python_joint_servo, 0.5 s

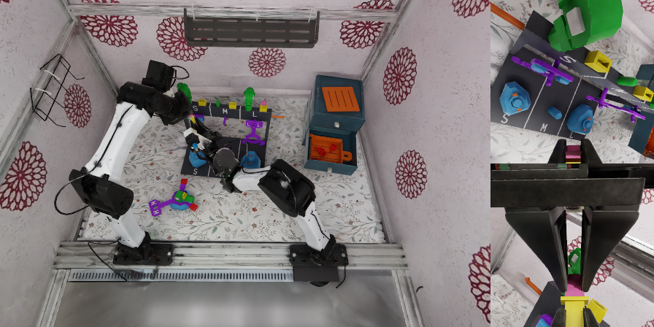R joints 53 123 70 73 21 -36, 387 125 268, 81 50 31, 33 -82 48, 14. L joints -17 103 113 -68 10 -46, 406 149 295, 47 -32 -82, 31 -82 49, 15. Camera -150 -33 972, 48 -1 -88, 0 -100 2
right.servo_j([0.930, 2.154, 1.219, 1.266, 0.368, -0.633])
right.gripper.move(0.014)
left.servo_j([-0.303, 1.796, 1.979, -1.195, 0.168, -0.804])
left.gripper.move(0.015)

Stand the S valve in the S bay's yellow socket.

right.servo_j([0.951, 2.111, 1.109, 1.329, 0.423, -0.609])
right.gripper.move(0.032)
left.servo_j([-0.377, 1.727, 1.833, -0.795, -0.120, -0.530])
left.gripper.move(0.000)
